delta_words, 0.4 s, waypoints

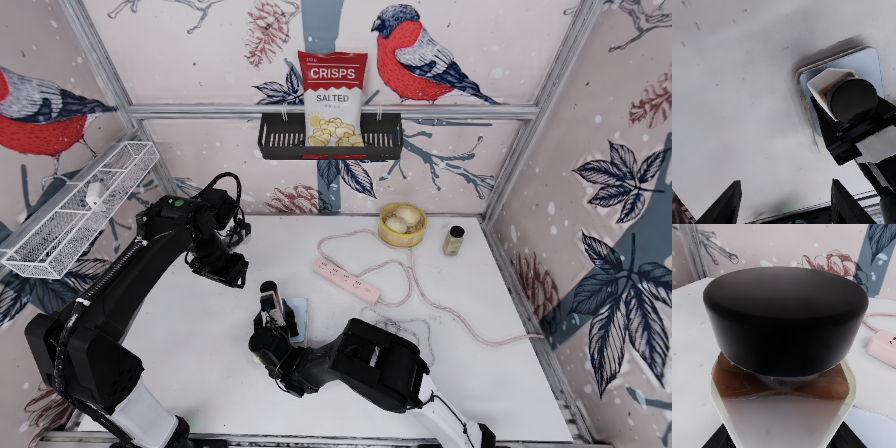R -173 746 417, -25 22 94, 96 -4 26, 55. L -254 596 405, 4 99 11, 93 0 -36, 60. Camera 802, -1 71 70, 100 1 0

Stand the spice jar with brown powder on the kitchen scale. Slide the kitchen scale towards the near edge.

R right 9 up 22 near 11 tipaway 11 cw 1 tipleft 4 close 1 L right 18 down 6 away 8 tipnear 1 close 1
